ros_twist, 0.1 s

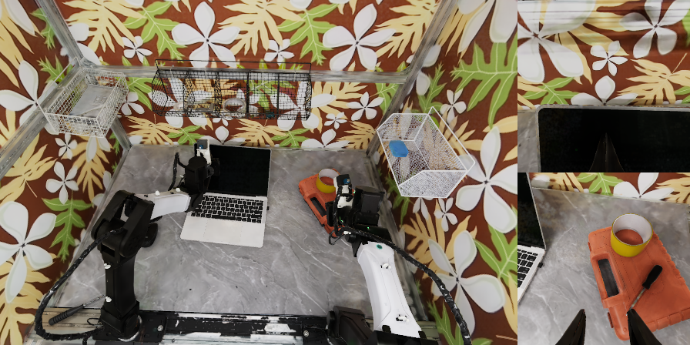R 334 -304 187, 75 13 -65, 17 -99 0, 40. L 562 130 163, 98 -2 -18, -3 -100 -1, 0. Camera -88 -75 888, 61 1 -79, 3 -100 0

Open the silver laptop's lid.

right_twist: {linear: {x: 0.000, y: 0.000, z: 0.000}, angular: {x: 0.00, y: 0.00, z: 0.00}}
right_gripper: {position: 0.040}
left_twist: {linear: {x: -0.074, y: 0.021, z: 0.002}, angular: {x: 0.01, y: 0.03, z: 0.01}}
left_gripper: {position: 0.000}
